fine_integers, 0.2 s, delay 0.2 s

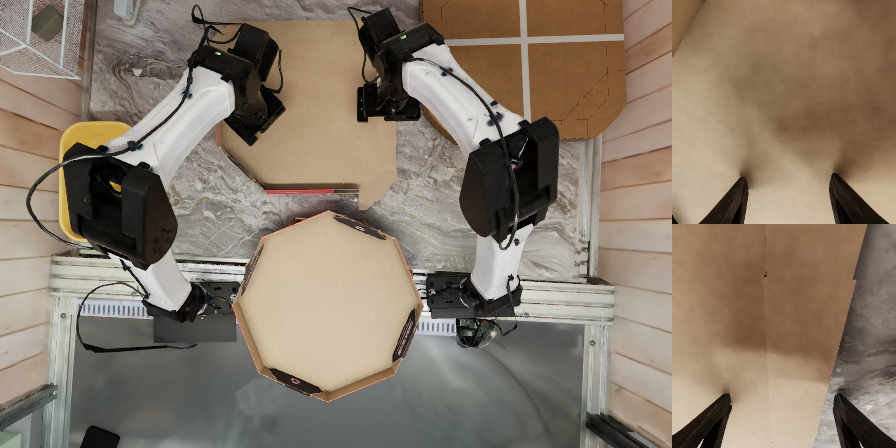R 386 -120 14, -4 2 -100, 1 -100 -2, 77. L 373 142 16, 1 -1 -100, 71 -71 1, 58. Camera 139 -13 739, 2 0 -100, -3 -100 0
38553,-12007,1423,-31177,-126,687,7732,37261,14236,1586,28955,11955,114,5815

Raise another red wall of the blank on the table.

39238,-11368,920,-31181,66,246,6129,37173,14114,287,29050,12000,-64,5964
